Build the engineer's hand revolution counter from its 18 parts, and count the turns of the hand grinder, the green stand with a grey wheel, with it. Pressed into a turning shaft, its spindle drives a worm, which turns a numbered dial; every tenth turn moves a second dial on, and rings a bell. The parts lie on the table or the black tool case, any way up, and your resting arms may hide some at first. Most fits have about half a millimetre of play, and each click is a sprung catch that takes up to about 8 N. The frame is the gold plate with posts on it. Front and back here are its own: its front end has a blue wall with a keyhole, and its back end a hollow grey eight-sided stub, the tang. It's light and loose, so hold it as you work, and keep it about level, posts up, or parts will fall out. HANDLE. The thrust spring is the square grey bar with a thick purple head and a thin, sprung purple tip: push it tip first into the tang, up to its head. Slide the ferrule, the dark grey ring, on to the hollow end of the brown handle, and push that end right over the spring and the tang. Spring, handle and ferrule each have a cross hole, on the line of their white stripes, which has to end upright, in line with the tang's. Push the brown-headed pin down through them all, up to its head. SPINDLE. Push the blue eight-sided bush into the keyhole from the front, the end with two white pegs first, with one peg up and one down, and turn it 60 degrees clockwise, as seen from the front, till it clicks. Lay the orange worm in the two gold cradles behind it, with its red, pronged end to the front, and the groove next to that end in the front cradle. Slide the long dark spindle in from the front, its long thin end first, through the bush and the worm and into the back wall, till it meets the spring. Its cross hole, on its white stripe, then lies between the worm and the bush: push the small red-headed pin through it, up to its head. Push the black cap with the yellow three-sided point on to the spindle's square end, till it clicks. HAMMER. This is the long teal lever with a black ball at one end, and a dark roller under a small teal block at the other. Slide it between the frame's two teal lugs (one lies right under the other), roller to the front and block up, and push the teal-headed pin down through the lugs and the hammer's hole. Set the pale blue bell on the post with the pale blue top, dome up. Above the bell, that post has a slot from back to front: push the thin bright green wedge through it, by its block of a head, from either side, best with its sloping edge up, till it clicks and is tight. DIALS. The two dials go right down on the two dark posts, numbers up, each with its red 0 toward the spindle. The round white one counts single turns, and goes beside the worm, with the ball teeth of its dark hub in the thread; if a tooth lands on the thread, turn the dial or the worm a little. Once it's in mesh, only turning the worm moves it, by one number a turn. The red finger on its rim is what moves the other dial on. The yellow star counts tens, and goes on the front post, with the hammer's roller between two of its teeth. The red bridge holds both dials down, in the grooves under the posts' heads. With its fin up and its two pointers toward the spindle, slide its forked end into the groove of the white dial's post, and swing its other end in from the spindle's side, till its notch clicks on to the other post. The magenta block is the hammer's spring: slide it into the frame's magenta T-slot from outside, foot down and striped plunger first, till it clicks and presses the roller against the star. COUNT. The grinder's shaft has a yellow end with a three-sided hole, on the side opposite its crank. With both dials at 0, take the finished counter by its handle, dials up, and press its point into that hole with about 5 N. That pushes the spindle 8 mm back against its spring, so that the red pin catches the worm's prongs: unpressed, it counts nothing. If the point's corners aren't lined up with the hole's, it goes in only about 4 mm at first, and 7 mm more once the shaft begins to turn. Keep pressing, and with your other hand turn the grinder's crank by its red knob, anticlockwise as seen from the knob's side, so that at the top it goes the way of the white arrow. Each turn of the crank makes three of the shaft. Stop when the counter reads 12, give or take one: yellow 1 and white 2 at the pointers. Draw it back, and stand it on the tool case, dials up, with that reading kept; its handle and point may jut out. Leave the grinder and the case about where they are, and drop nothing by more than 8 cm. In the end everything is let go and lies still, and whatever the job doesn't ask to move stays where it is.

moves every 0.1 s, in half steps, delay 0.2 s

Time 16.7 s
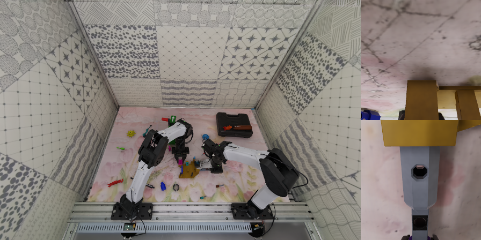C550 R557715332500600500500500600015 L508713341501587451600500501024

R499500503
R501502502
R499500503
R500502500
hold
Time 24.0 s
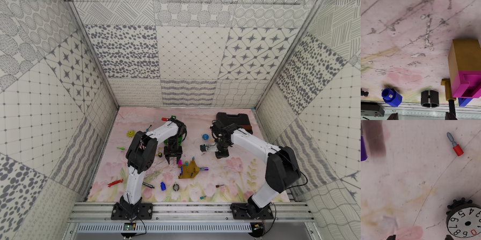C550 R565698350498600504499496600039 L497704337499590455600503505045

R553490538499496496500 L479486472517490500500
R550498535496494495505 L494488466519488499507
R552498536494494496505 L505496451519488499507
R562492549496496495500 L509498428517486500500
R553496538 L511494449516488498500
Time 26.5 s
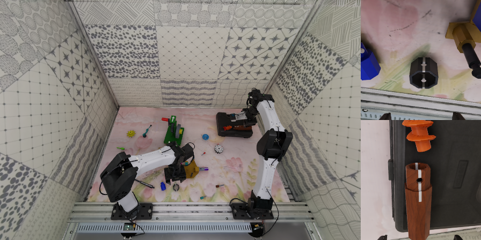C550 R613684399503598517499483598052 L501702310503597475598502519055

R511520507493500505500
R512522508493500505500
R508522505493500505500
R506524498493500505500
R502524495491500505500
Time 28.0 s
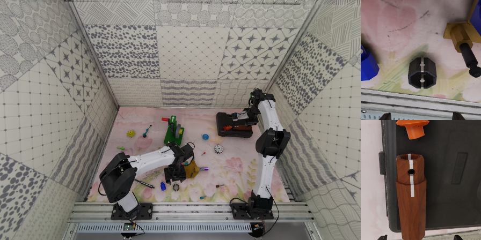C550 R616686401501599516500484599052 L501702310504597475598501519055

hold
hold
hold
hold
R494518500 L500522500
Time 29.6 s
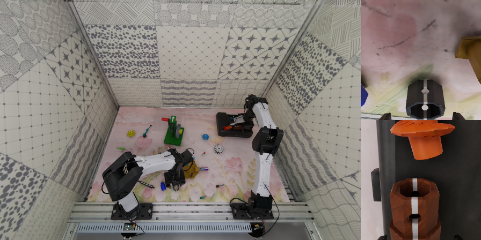C550 R616701402499600504499496600052 L501713308504597476598501519055

R497508493 L506528498
R496506495 L504524499
R497494499 L503518501
R497494499 L503512503
R497494499 L503510501
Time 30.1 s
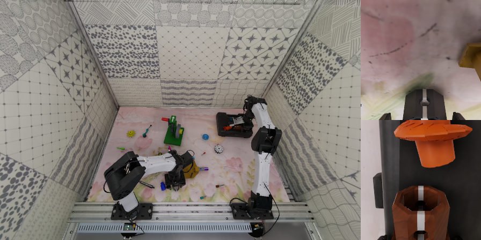C550 R616703401499600500499500600052 L501716307504597476598501519055

R497494499 L502510499
R497494499 L502510499
R497494499 L500508500
R497494499 L501506502
R497494499 L501502502
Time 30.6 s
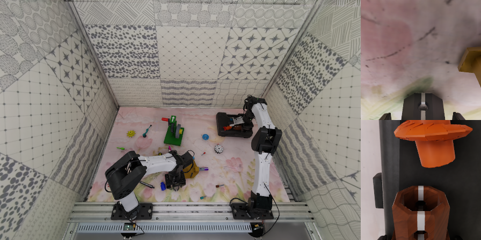C550 R616703401499600500499500600052 L501717307504597476598501519055

R497494499501500497460 L501500502499500498460
R497494499501500497460 L500500500499500498460
R497496497499500498466 L500500500499500498464
R497496499499500498469 L500500500500500500468
R497494499499500498469 L499498498500500500468
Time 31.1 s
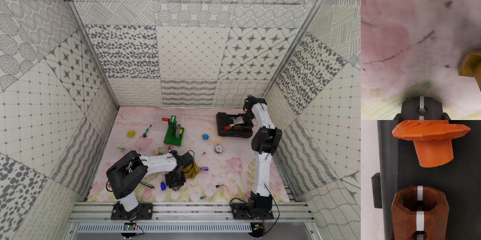C550 R616703401499600501499499600032 L502718307504597476598501519034

R497494499499500498469 L499498498500500500468
R497496499
R497496499
R497496499
R497496499
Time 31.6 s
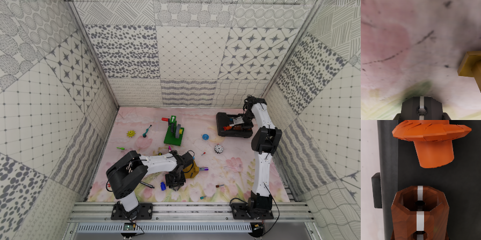C550 R616703401500600501499499600032 L502718307504597476598501519034

R500496500
R503496503
R506496504
R506496504
R505498502
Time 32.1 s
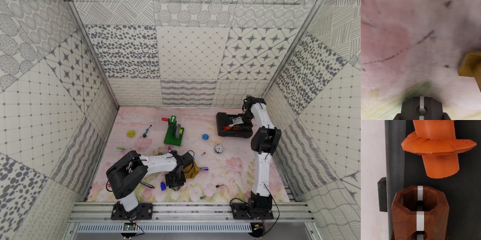C550 R614703400500600500498500600032 L502718307504597476598501519034

hold
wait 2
R497478497503502501490 L495474498496496501490
R491452493505502502490 L492448495493494503490
R466432489509504507490 L490418514485474493490
R442412488515506511490 L494400541481456484490
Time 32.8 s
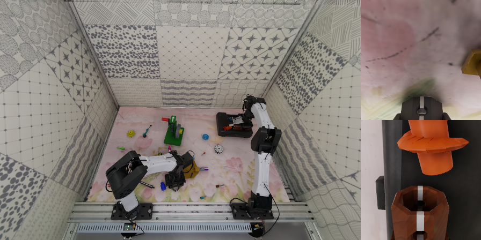C550 R614702400500600500499500600032 L501717306503597475598502520034

R418398480519508516490 L490390564477438479490
R398392473521506522490 L487388567472432476490
R378392467525508527490 L488382571468426472490
R369398464525508533490 L489378577464422467490
R359404462524510536490 L488376588464418462490
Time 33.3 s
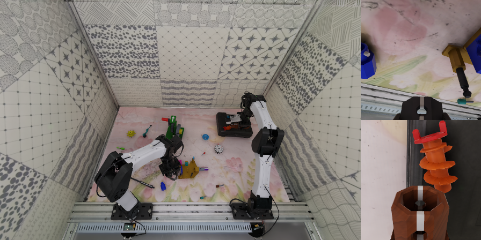C550 R604691396495600504502496600032 L498699318524592470585495553034

R354408464526510539490 L491376593465418458490
R349418463523508543490 L492394591467424457490
R346424462522508545490 L493410588467432457490
R345432463518506549490 L497428576472444461490
R342438462515504552490 L499438571478452465490
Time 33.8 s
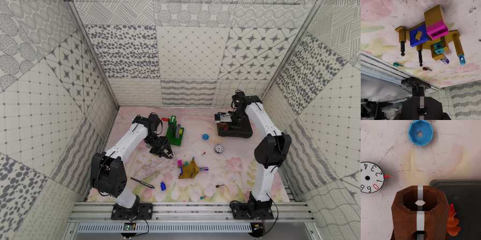C550 R577677385478597514506487599032 L493677339559578480542491590034

R338446463514502553490 L501448559482460470490
R336452462511502556490 L501454558487466473490
R334462463506498555490 L502464555491472476490
R333466461505496558490 L501468553496476478490
R338476461502494557490 L508478548499482481490
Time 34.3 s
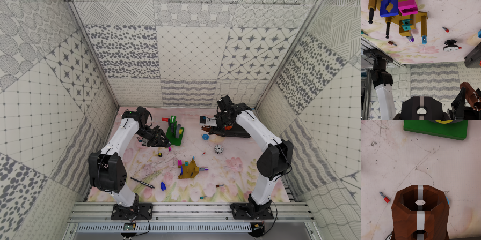C550 R548674373457589516509487599032 L490667349575565491512499599034

R341482458500492556490 L511486547501484485490
R363480466500492549490 L519498533501490487490
R384478478501492542490 L522510524501496491490
R410480487502494538490 L518510514501500491490
R422490491499492532490 L516502513502500493490
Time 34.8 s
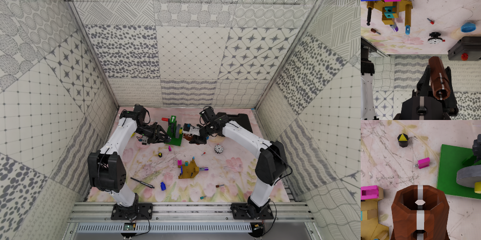C550 R521679362438578508506495600032 L491666354580560499501501600034

R432502490497492527490 L511498513503500492490
R432504490497492525490 L511498511502502495490
R437510486498490522490 L510496509502502495490
R440510484497490520490 L510496509502502495490
R456502491498492518490 L510496509502502495490
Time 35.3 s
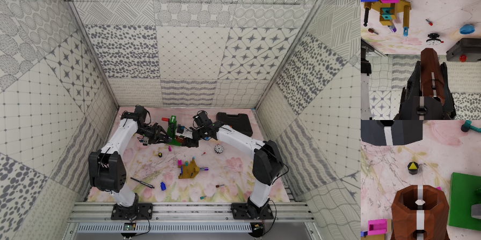C550 R510682359429570504505499600032 L491667355580560499500502600034

R469494497501494515490 L507498508
R477486502503496514490 L505498507
R481486501503496514490 L502496506
R483486500502496512490 L501496504
R483488500502494512490 L501496502
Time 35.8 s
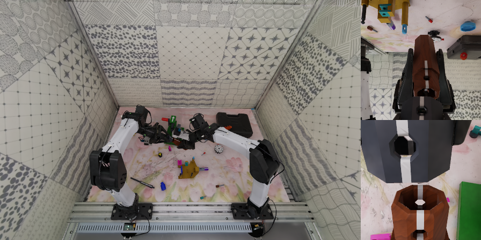C550 R506684357427568502503501600032 L492667356581558498501501600034

R485488499502496510490
R489492500503496507490
R493496498
hold
hold
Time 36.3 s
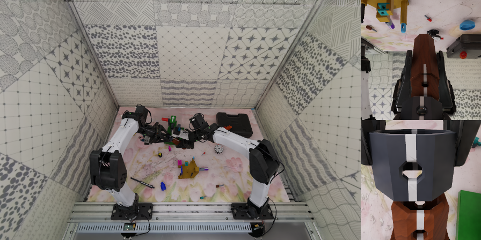C550 R504683357424565501501500600032 L493667356581558499501501600034

hold
R503504501
R502504499
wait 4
L503500501501500497490
L507500502500502494490
L510502503500502494490
L511506500
L507508502
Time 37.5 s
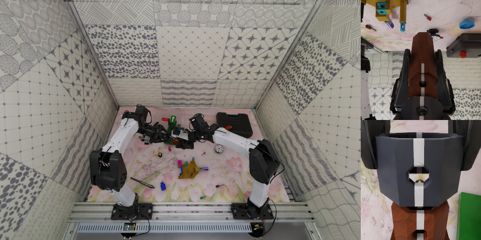C550 R504683357423564501501500600032 L493666356582557499501500600034

L504508500
L502510499
L502510499
L501510497
L501510497
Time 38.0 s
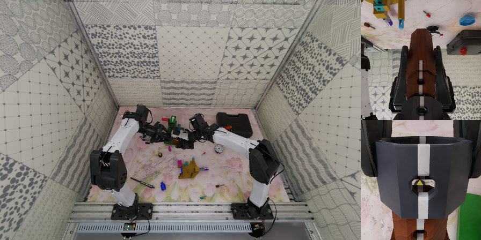C550 R504683357423564501501500600032 L494666357583556499502499600034

L501508497
L499506498
hold
hold
hold
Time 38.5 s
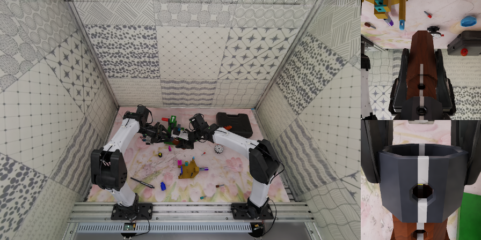C550 R504683357423564501501500600032 L494667356583556498502501600034

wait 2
L500500500
L502500499499498503490
hold
L504500499
L501502497
hold
L499502498
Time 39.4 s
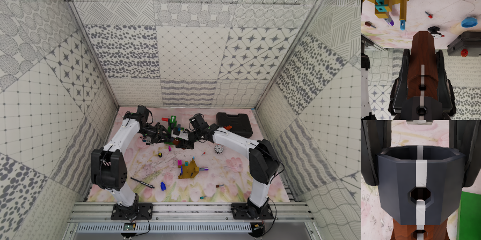C550 R504683357424564501501500600032 L494668356583556498501502600034

L500500500
L501500502
L501500504
L503500503
L503500503
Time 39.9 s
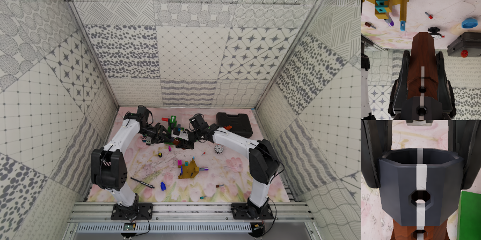C550 R504683357424565501501500600032 L495668356583556498501502600034

L504500500
L504500500
L504500499
L504502499
hold
hold
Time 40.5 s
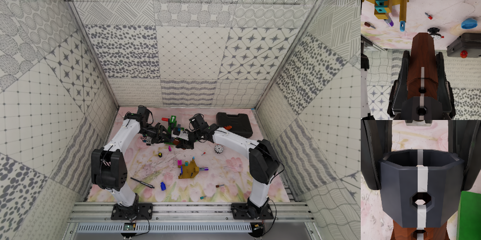C550 R504683357424565501501500600032 L495668357583556498501502600034

hold
hold
hold
hold
hold
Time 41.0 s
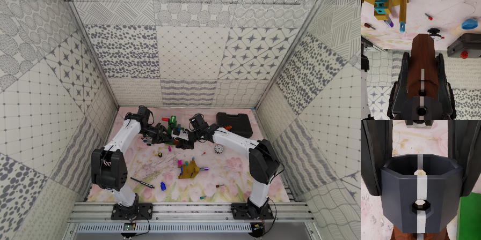C550 R504683357424565501501500600032 L495669356583556498501502600034

hold
L504500499
L506506500
L508508499
L511510500
L511510500
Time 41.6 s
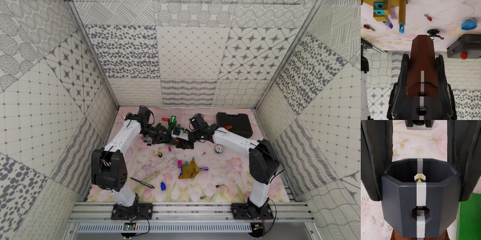C550 R504683357424565501501500600032 L496670356582557498501501600034

L511510500
L511510502
R498494501501500502490 L509508501
R494488502501500504490 L504508500500500500490
R493486503 L504506499
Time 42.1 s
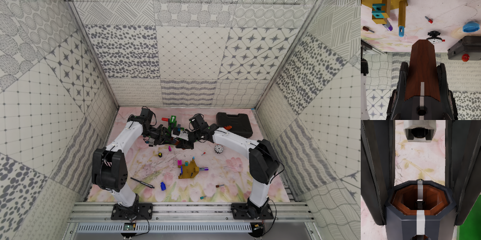C550 R504683357424564501501500600032 L498672356582557498501502600034

R491480504505498507490 L504508499498502501490
R488476502505498509490 L504510499
R488474502505496509490 L504510499
R488474502505496509490 L504510499
R488474502505498509490 L504510499
R490478502505498507490 L504508499
R493484503502498506490 L504504499
R497490503501500504490 L503502501
R499494503501500502490 L503500501500502500490
R501498502500500500490 L503498501
hold
hold
R501498502
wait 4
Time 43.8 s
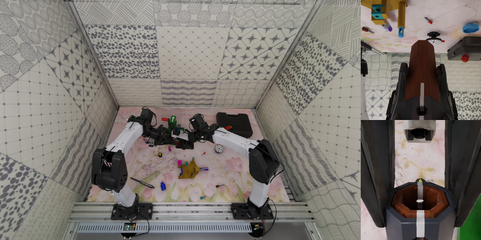C550 R504683357424565501501500600032 L498672356582557498501502600034

hold
hold
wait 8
R556502479500498477490 L500498500501500497515
R616508456499496451490 L500498500502500499515
R655512441499496436490 L499498503502500499514
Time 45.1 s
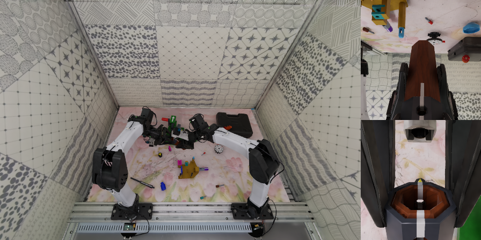C550 R504683357424565500501500600032 L498672356582557498501502600034

R679506441504498432490 L493500505
R681516442507496433490 L470490501501500504500
R680540438506496431490 L451480495502502506500
R677572437503496430490 L454496464513520517500
R674584440502498431490 L468522427521538526500
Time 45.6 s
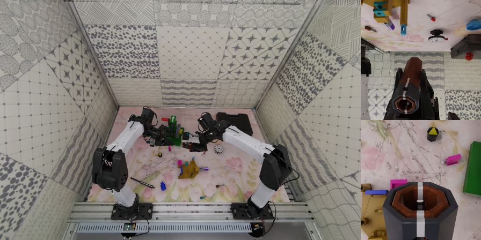C550 R526682350445584500498498600032 L498671356583556497503500600047

R665588446503498435490 L494556400528560539500
R657586451505498440490 L511572389536576544500
R634576458506498448490 L516578402539586545500
R615568465504498456490 L511582423538590543500
R588550477506498466490 L504580456535590540496
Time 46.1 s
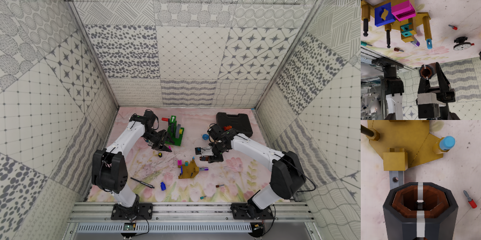C550 R552698340476597499495500600032 L498675344571568484534487593047

R575542482506498470490 L502582478529590538500
R567534479503498475490 L500570500525582533500
R565532475502498476490 L497556508521576528500
R555520477501500480490 L490544512518566525500
R544510481502500482490 L486540514513560523500
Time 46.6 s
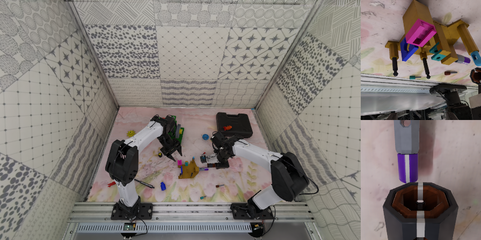C550 R563708336491600500494500600032 L505689338544583466580481557044

R536502486501500487490 L483534513509552522500
R533500485501500487490 L482530513506546521500
R533500481499500487490 L482528513505542519500
R533500481499500487490 L479524512503540520500
R528500483498500488490 L482524515503536520500
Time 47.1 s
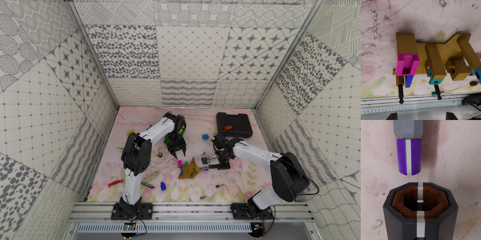C550 R565710336494600501494498600032 L508695344527589462595483526044

R522502485496500491490 L487524518503534518500
R513504489495500493490 L484518508500524517500
R508502493 L478512498498516516500
R503500497 L472506489498510516500
L473502491497506514500
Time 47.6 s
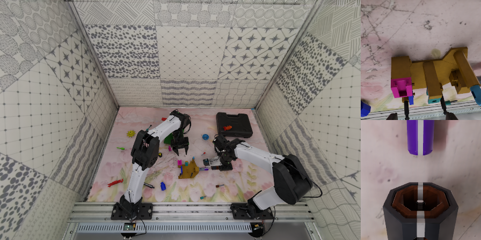C550 R569710334499600501494499600032 L510699349517591462599485508044

L476504492499506513500
L478504493498504511500
L483504494497504510500
L487504494498502507500
L492504497
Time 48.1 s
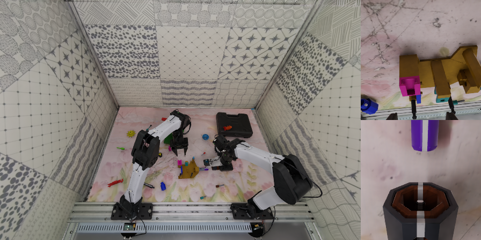C550 R569710334499600501494499600032 L508699348512591461599489505044

L497502499
hold
hold
hold
hold
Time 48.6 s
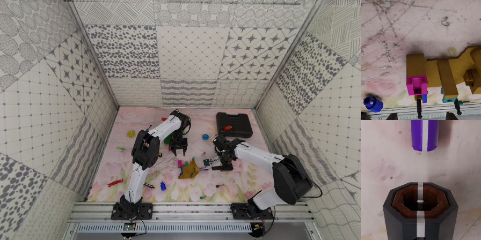C550 R569710334499600501494499600032 L507699348510591461600491504044

L499520492488500509500
L497538486479500519500
L498550479479500519500
L497546475486500514500
L495528476493498509500
L498522484
L501520491
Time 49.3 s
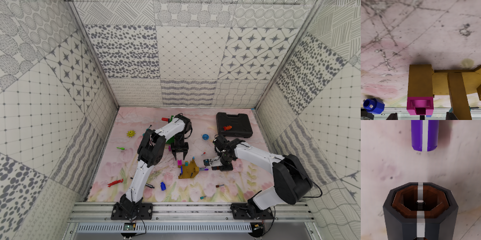C550 R569710334499600501494499600032 L507707344501587451600500503044

L502518495
L503514497
L504510499506496498500
L506510498506496498500
L505508496506496498500
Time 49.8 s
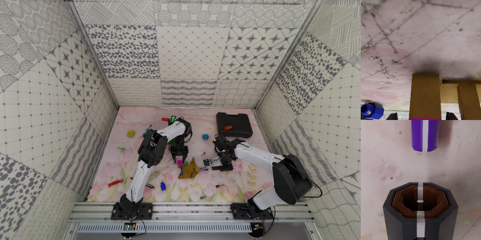C550 R569710334499600500494499600032 L506712341499586449600503503044

L506500500505498496500
L505494502505498496500
L506490504507496495500
L506490504505496496500
L503488503505496496500
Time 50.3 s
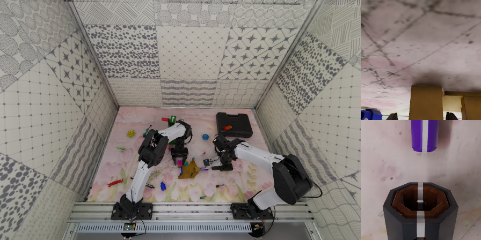C550 R569710334499600501494499600032 L506715340499586449600503503044

L506486504505496496500
L506486504505498496500
L503486503505498496500
L503490501
L502494499
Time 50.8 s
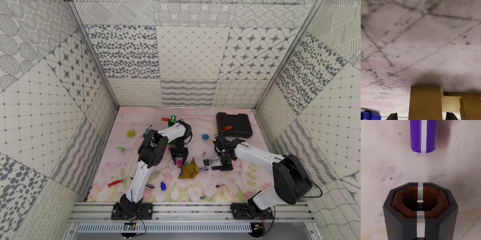C550 R569710334499600501494499600032 L506714341500587450600503504044

hold
hold
L500502500498500501460
L500502500498500501460
L500502500498500501478
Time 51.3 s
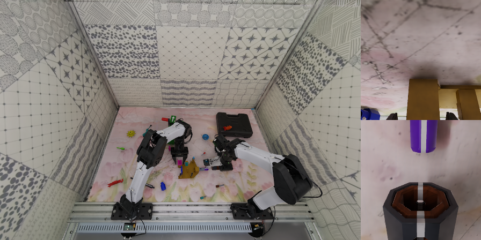C550 R569710334499600501494499600032 L507713341501587451600501505034

L499502498498500501477
L499502498498500501477
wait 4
R501510504
R502518506503500501490
R502524506
R502528499502502499490
R501530491
